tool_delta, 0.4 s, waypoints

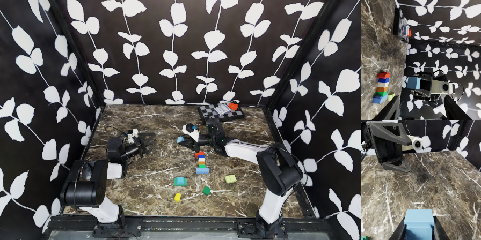R 17 735 476, -92 35 19, 20 -1 98, 31. L -119 718 469, 82 5 56, -1 -100 10, 60. Camera 898, 1 77 64, 100 -1 0

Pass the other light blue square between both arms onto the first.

R441425477505429496469 L501515484495508507500
